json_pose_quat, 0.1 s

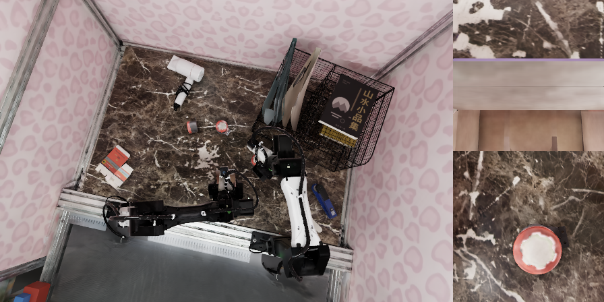R 309 -184 129, 15 26 -95, 85 -52 -2, 84. L 207 -57 39, 57 12 -81, 25 -97 3, 84. Camera 159 -73 1068, 17 4 -98, 20 -98 0
{"right": {"position": [0.309, -0.184, 0.129], "rotation": [0.081, -0.863, -0.481, -0.130], "gripper": 0.084}, "left": {"position": [0.207, -0.057, 0.039], "rotation": [0.023, -0.944, -0.124, -0.306], "gripper": 0.084}}

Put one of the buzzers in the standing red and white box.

{"right": {"position": [0.314, -0.196, 0.114], "rotation": [-0.005, -0.839, -0.537, -0.090], "gripper": 0.085}, "left": {"position": [0.207, -0.050, 0.034], "rotation": [0.046, -0.940, -0.122, -0.316], "gripper": 0.096}}
